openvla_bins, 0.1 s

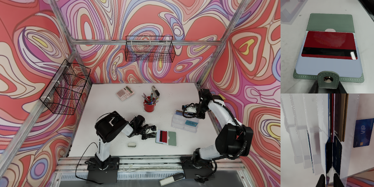R 407 161 848, 3 52 85, 28 -82 49, 13. L 105 316 873, 85 40 34, -9 76 -65, 21. Camera 888, 1 -63 -77

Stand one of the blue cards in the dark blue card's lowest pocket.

128 130 130 128 128 128 40 128 128 128 128 128 128 39
